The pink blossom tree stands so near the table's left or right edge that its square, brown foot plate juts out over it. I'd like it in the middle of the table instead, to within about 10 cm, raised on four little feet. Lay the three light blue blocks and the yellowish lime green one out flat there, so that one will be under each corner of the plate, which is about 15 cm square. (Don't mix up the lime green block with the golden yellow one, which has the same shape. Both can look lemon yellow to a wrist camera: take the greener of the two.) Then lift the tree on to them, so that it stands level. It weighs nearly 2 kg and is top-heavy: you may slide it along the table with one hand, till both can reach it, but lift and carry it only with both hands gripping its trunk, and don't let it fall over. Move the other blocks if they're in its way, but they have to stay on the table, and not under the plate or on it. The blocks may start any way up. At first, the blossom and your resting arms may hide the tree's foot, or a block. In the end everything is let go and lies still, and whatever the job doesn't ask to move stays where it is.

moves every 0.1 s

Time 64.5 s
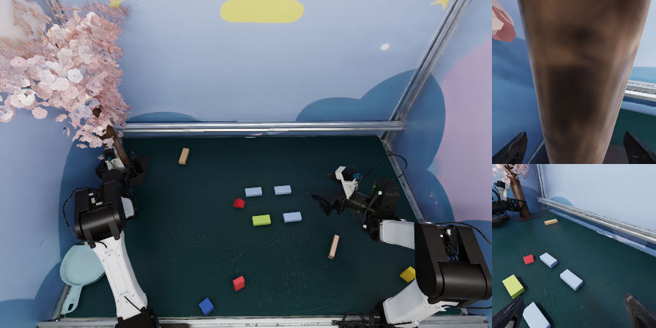C551 R558684380425518564565501576096 L381695418464501593593501536096

L496507511
L497507508
L498507506
L499508504
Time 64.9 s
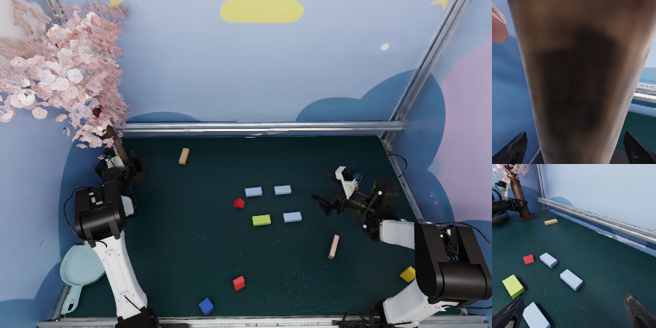C551 R558684380425518564565501576096 L380695420464501593593501536096

L499507504
L499506504
L499506504
L499505503
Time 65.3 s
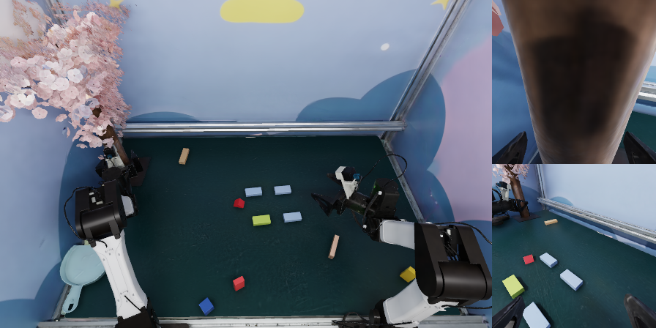C551 R558684380425518564565501576096 L380696420464502593593501536096

L499504502
L500502501
hold
hold
